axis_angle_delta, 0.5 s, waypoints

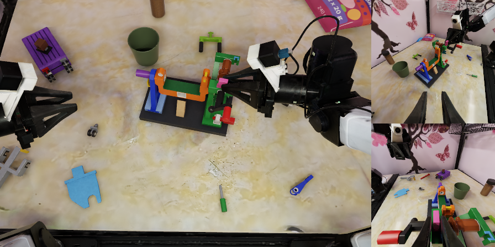R 317 -68 188, 20 96 -19, 98 -21 -2, 18. L 250 231 233, 45 -85 -30, -88 -47 1, 24. Camera -2 12 712, 41 1 -91, 1 -100 -1

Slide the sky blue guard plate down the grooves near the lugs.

right position: -0.7 -2.7 1.1; rotation: 0.38 -0.93 0.03 1.3; gripper: 1.8
left position: 0.0 0.0 0.0; rotation: 0.77 -0.59 0.26 0.2; gripper: 2.3
